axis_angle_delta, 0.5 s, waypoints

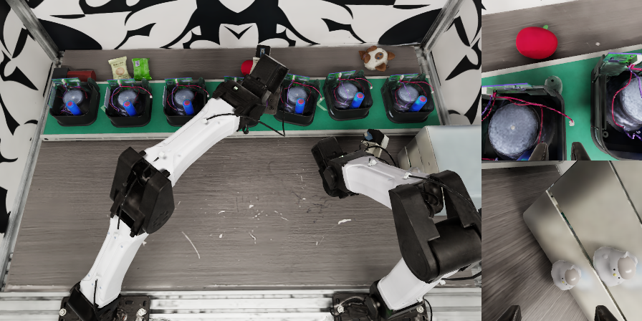R 297 -359 61, 26 -81 -52, -51 -57 64, 50. L 504 -54 126, 65 -11 -75, -19 -98 -2, 16. Camera -17 -20 881, 41 2 -91, -1 -100 -2

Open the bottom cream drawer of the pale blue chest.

right position: -0.6 0.0 -1.0; rotation: 0.08 -0.80 -0.59 27.4; gripper: 5.1
left position: 0.0 0.0 0.0; gripper: 1.7
